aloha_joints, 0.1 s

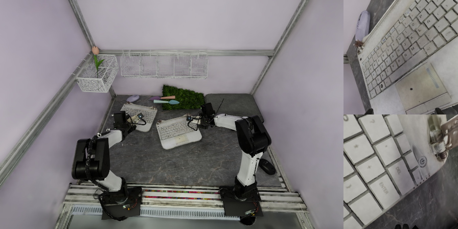R joints 21 111 67 -12 1 -64, 446 -154 43, 53 17 -83, 84 -17 51, 0. L joints -3 88 42 9 1 59, 419 311 102, 78 0 -62, -53 -52 -67, 50. Camera -139 49 858, 63 -1 -78, -2 -100 0
[-0.046, 1.542, 0.739, 0.153, 0.023, 1.038, 0.55, 0.362, 1.930, 1.174, -0.204, 0.017, -1.123, 0.00]

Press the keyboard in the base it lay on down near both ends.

[-0.046, 1.542, 0.739, 0.153, 0.023, 1.038, 0.55, 0.365, 1.931, 1.177, -0.211, 0.019, -1.120, 0.00]
